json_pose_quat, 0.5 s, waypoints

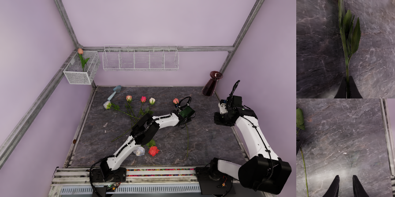R 260 -362 173, 40 -8 -91, -18 -98 1, 24. L 368 -203 32, 53 -38 -76, 9 -86 50, 4. Camera -154 86 866, 66 -2 -75, -1 -100 1
{"right": {"position": [0.260, -0.362, 0.173], "rotation": [0.023, 0.974, -0.089, 0.208], "gripper": 0.024}, "left": {"position": [0.368, -0.203, 0.032], "rotation": [0.237, 0.931, 0.115, 0.253], "gripper": 0.004}}

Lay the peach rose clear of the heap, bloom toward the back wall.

{"right": {"rotation": [0.023, 0.974, -0.089, 0.207]}, "left": {"position": [0.368, -0.201, 0.019], "rotation": [0.227, 0.932, 0.114, 0.259], "gripper": 0.000}}
